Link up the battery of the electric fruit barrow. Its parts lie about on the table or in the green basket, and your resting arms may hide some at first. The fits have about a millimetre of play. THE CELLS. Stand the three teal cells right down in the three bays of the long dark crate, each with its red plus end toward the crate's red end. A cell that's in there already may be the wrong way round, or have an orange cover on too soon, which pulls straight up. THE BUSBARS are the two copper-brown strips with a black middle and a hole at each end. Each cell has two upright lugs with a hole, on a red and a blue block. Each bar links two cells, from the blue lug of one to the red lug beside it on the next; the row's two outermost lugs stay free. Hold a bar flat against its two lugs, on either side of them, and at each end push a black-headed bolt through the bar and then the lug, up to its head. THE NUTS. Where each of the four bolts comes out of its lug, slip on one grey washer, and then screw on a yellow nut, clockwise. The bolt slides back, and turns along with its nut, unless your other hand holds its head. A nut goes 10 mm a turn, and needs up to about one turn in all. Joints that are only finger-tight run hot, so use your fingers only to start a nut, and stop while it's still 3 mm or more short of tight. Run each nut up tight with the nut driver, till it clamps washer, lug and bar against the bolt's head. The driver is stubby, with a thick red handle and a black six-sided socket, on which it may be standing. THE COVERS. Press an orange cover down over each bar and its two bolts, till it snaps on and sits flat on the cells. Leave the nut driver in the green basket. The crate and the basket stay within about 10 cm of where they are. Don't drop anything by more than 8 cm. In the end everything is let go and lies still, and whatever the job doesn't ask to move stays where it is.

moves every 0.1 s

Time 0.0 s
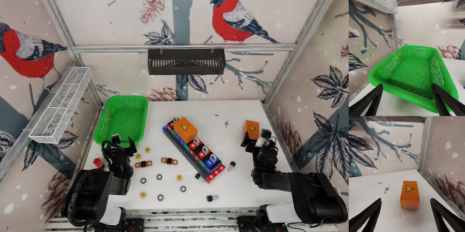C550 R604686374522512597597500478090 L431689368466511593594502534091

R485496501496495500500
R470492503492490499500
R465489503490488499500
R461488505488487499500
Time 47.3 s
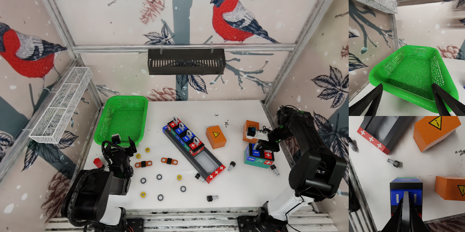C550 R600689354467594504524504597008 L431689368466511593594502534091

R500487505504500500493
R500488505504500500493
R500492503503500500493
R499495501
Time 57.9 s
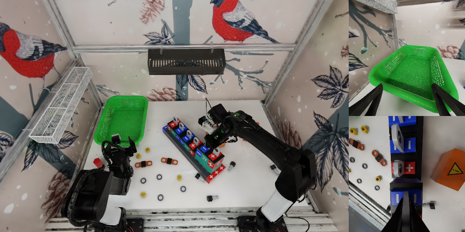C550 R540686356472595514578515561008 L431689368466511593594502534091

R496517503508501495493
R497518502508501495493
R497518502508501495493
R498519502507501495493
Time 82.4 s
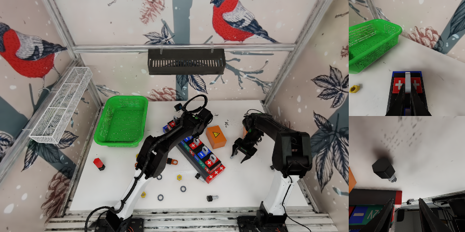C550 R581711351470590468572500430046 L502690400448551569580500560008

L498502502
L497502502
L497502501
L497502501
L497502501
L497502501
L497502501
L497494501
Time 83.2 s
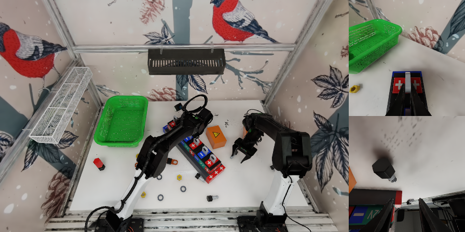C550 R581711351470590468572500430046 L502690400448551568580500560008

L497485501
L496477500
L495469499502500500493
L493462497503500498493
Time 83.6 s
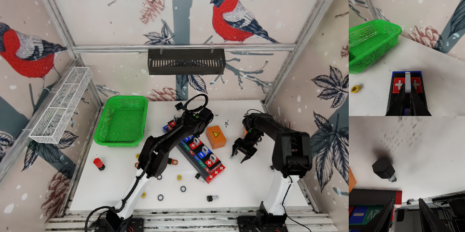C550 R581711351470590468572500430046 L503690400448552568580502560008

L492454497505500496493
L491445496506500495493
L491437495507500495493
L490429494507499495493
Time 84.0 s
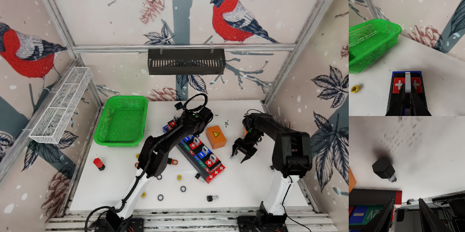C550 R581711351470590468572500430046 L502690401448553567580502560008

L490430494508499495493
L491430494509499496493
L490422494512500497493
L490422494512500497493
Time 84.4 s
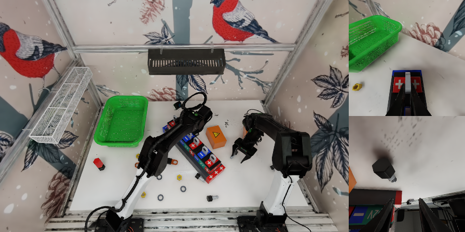C550 R581711351470590468572500430046 L502690400449557565580502560008

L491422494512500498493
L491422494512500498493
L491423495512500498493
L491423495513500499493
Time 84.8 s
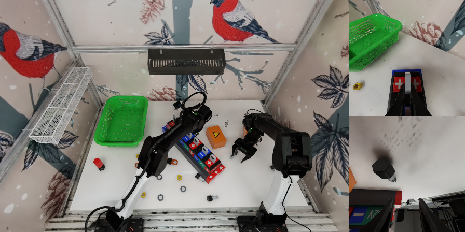C550 R581711351470590468572500430046 L502690400450558564580502561008

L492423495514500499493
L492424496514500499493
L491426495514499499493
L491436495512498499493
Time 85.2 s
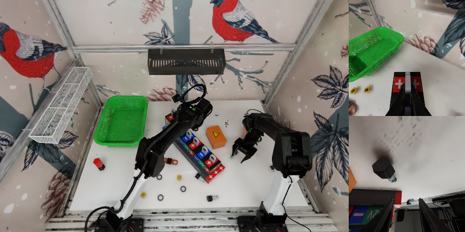C550 R581711351470590468572500430046 L499671399449551569580499560008

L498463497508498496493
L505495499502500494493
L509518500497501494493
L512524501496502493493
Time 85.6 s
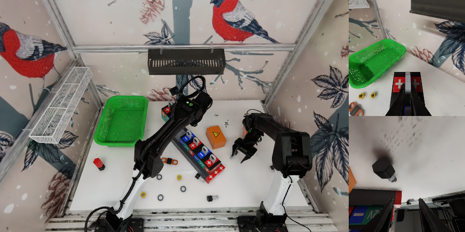C550 R581711351470590468572500430046 L496660399446545571579498561008

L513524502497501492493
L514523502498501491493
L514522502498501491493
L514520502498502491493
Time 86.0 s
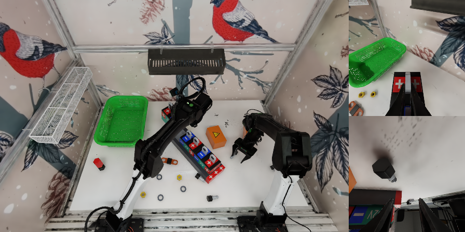C550 R581711351470590468572500430046 L496663399447547570579498561008

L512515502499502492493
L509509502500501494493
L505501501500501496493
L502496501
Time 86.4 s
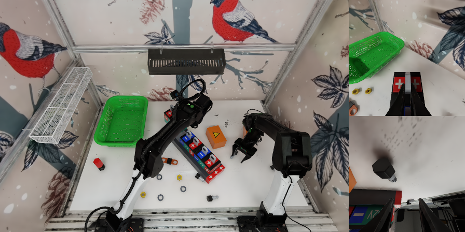C550 R581711351470590468572500430046 L499667399450551570579494561008

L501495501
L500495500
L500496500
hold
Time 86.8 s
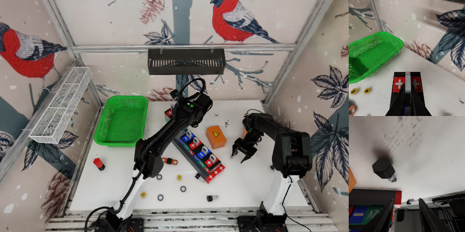C550 R581711351470590468572500430046 L499666399451551571579492561008

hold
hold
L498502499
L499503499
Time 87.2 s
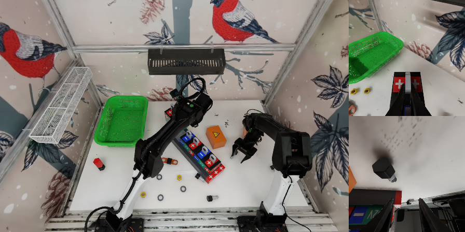C550 R581711351470590468572500430046 L499665399451551571579492561008

L499503500
L499502500
L496478501505501497493
L493455502511503493493
L491432502516505490493
L488410501521506486493
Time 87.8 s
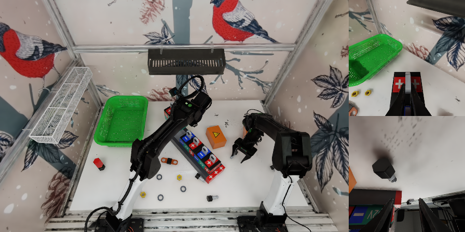C550 R581711351470590468572500430046 L498662399453550573581491558008

L491422503519505487493
L489431494513510488493
L490446487506517491493
L492462479498523494493
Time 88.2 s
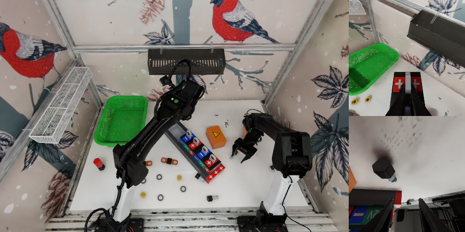C550 R581711351470590468572500430046 L492640395464545582584478549008

L494464475495527494493
L498469473495528494493
L501477472493529495493
L503489470490530496493
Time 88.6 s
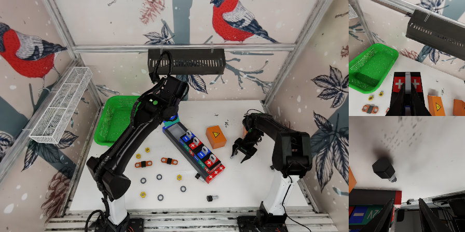C550 R581711351470590468572500430046 L486632387480551583592480535008

L505496470488531497493
L506501467487531497493
L507503464487532496493
L507503461487532494493
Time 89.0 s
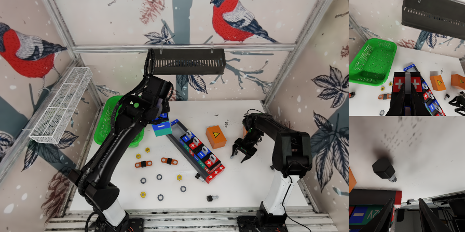C550 R581711351470590468572500430046 L481632375499565576598486513008

L507503459487532493493
L507504456487533491493
L509505454487533489493
L514504466491527489493
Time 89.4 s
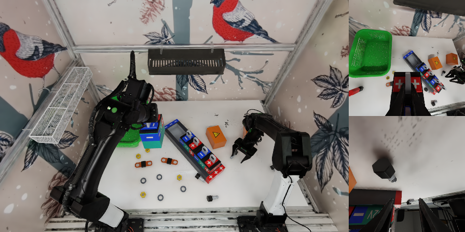C550 R581711351470590468572500430046 L476633362516575564599484494008

L515504466492526487493
L515504464492527485493
L514503469493524485493
L511503465495524484493
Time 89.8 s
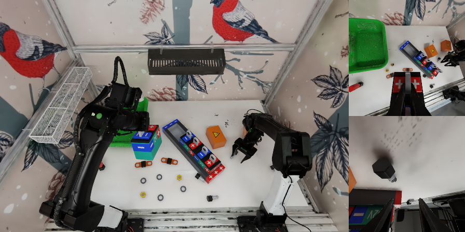C550 R581711351470590468572500430046 L472636352529579554596478481008

L512503461496525481493
L510505460496525480493
L507507461500523479493
L507509464503521478493
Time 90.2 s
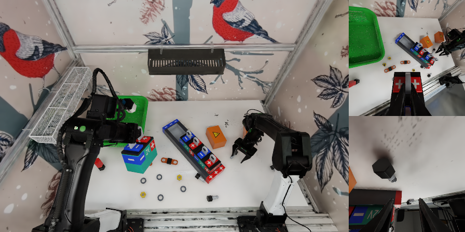C550 R581711351470590468572500430046 L466640341540578547591470472008

L506512465505520477493
L513503476506518479493
L511505483510516480493
L507510488513513481493
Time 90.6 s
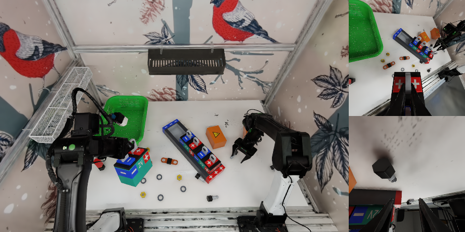C550 R581711351470590468572500430046 L460647332548574548588465467008

L499517488515509481493
L504507494515509483493
L505504502518510486493
L503506508520510488493
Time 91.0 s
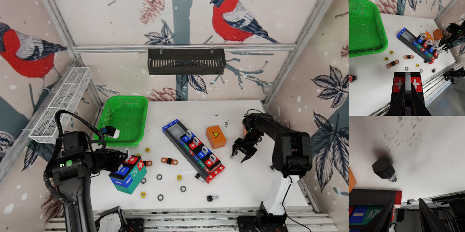C550 R581711351470590468572500430046 L453656328547569555588466467008

L496515509520508490493
L499508509518508490493
L500506513519509493493
L499507516521510494493
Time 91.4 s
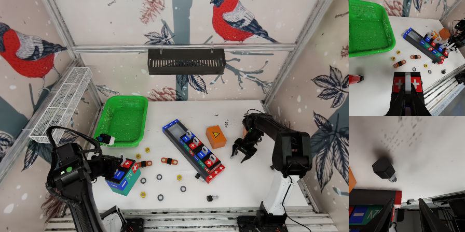C550 R581711351470590468572500430046 L447664328543568560590472467008

L494513518521509495493
L497507516519509494493
L496506518520510496493
L495508520521511497493
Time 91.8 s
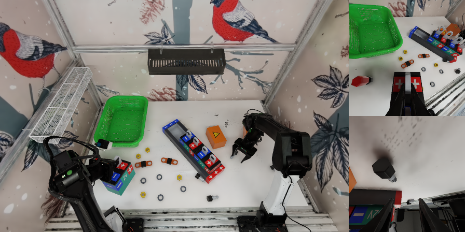C550 R581711351470590468572500430046 L439674330538566565592483464008

L490515521521511497493
L496509518519510496493
L495507519521511497493
L496504519522511498493
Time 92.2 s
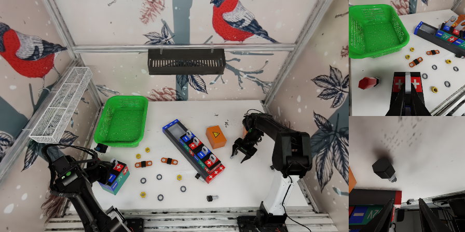C550 R581711351470590468572500430046 L433682332535565567592491461008

L495507519521511497493
L497505518520510497493
L501499517520510496493
L506494515519509494493
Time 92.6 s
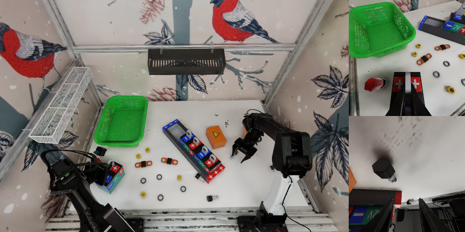C550 R581711351470590468572500430046 L427690334532565569590501457008

L510492513517509492493
L514492511516508490493
L516493510515508488493
L517495509514507487493
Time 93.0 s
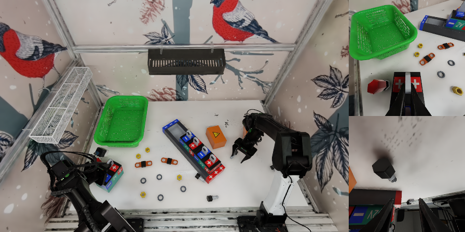C550 R581711351470590468572500430046 L426691336532562571589505456008

L516498508512507488493
L516497507511506488493
L516500506510506488493
L516503505509506488493
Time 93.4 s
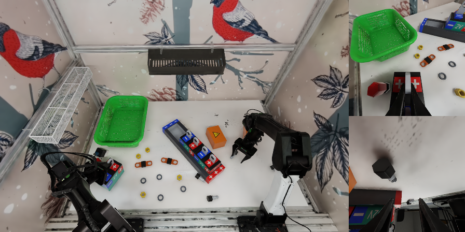C550 R581711351470590468572500430046 L426691337533559573589506455008

L516503504508506488493
L516503503507506488493
L516502502506505489493
L516502502506505489493
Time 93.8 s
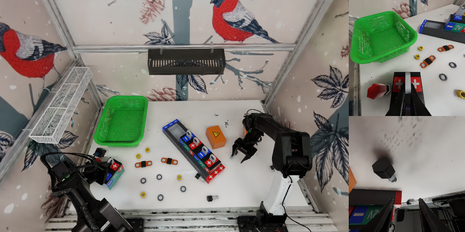C550 R581711351470590468572500430046 L426691337534558574589506455008

L516502502506505489493
L515502501505505489493
L515502501504505490493
L514501499503504491493
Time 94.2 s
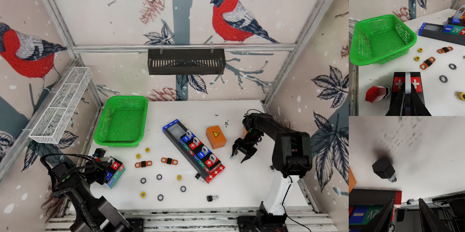C550 R581711351470590468572500430046 L426692338536555576589506454008

L513501498502503492493
L513501498502503492493
L513501498502503492493
L513501498501503492493
L509501499501503493493
L506502500500502493493
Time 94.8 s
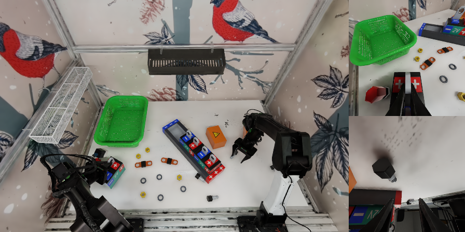C550 R581711351470590468572500430046 L426692338536554576589506454008

L503502500500502493493
L501502500499501494493
L499502500499501495493
L498503500498501497493
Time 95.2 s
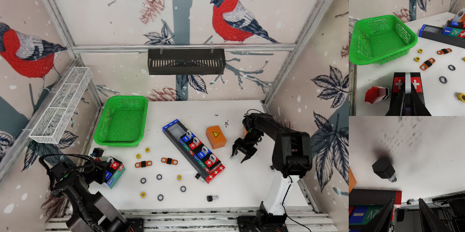C550 R581711351470590468572500430046 L425692339538553576589502454008

L498503500498501497493
L500503500
L501502499
L501502499
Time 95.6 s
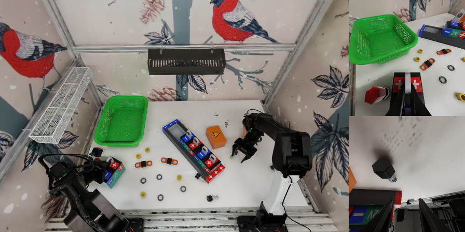C550 R581711351470590468572500430046 L424692339539553575589500454008

L501502499
L501502499
L501502499
L501502499
L501502499
L501502499500501499517
L501502499500501499517
L501502499499501499514
L503499499
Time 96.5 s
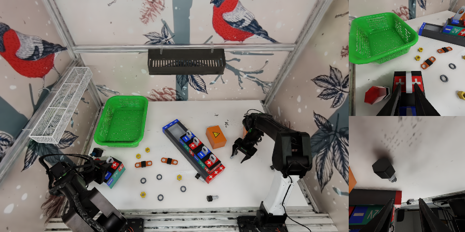C550 R581711351470590468572500430046 L424694339539555574588501453024

L503497499
L503497499
L503497500
L502497500
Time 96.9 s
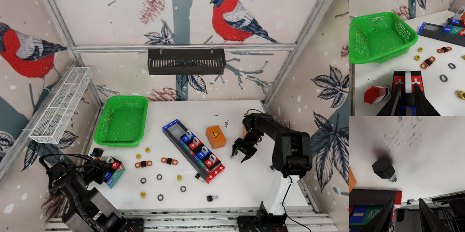C550 R581711351470590468572500430046 L424694339539555574588501453024

L501496501
L501496501
L499494498
L497491495
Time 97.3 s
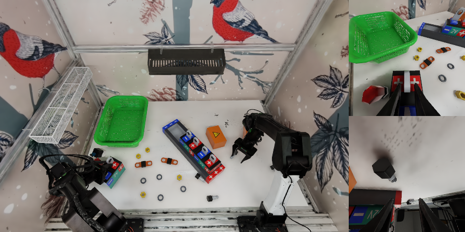C550 R581711351470590468572500430046 L424694338539555574588499453024

L495488493
L495486493
L497487492501502501540
L498489491500503501540
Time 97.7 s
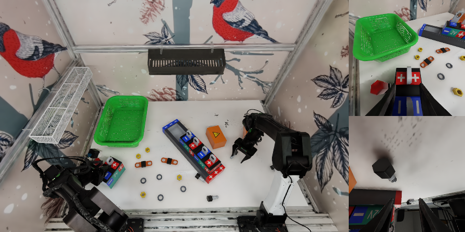C550 R581711351470590468572500430046 L422690336538555575589500455053

L499490490500503500540
L499490490500502499528
L500491490500502499518
L500490490501502499505
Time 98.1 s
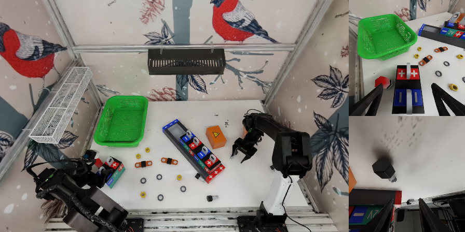C550 R581711351470590468572500430046 L421687332538555574589500454090

L499490490
L499490490
L500488490499499496500
L502487490497495494500
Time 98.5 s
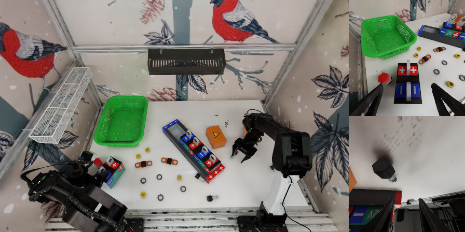C550 R581711351470590468572500430046 L419684329537555575590499456090

L504485489494489490500
L505484488491485488500
L505483487489481487500
L505485486488479485500
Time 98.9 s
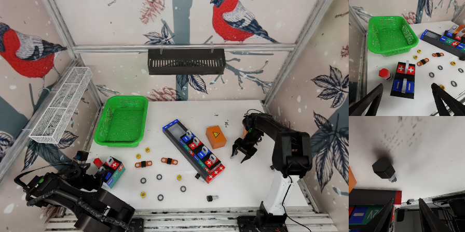C550 R581711351470590468572500430046 L420679327531556577595490469090

L504488486487477484500
L503489486487476484500
L502490486487476484500
L501490487486476484500
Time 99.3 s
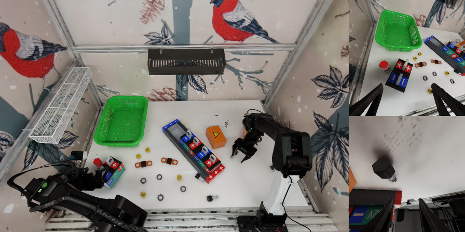C550 R581711351470590468572500430046 L421674323521559578597476492090

L502493488485478483500
L503495490483479483500
L503498491481480483500
L503500492480481483500
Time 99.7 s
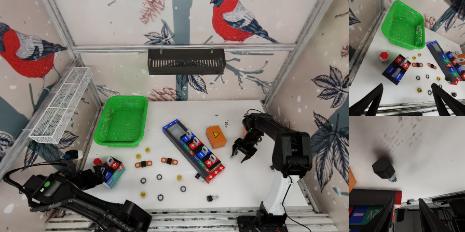C550 R581711351470590468572500430046 L422671321517567573591462514090

L502502494478481485500
L501504495476481487500
L499507498474482490500
L496509499473481492500
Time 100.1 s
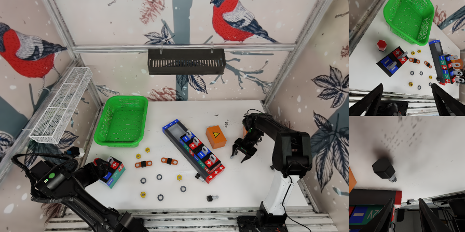C550 R581711351470590468572500430046 L426671321519578560583455532090

L493512501472480497500
L490514502472479501500
L487515505474478508500
L484515507476476513500
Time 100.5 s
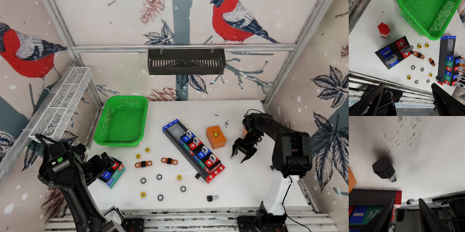C550 R581711351470590468572500430046 L429676322517591537577464552090

L483514511481475519500
L481514513485474522500
L480512515491472525500
L479512515496472526500
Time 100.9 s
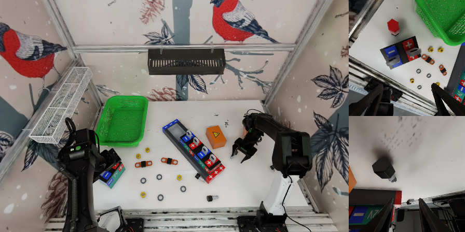C550 R581711351470590468572500430046 L430680326498597523573486567090

L479509512499476521500
L479509510502478520500
L481507511504480519500
L484508511504482519500
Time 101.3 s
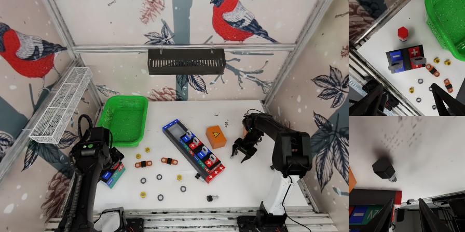C550 R581711351470590468572500430046 L429683328480596520562496578090

L485505509504486516500
L484504509506486516500
L486504509507487516500
L488504510508487516500
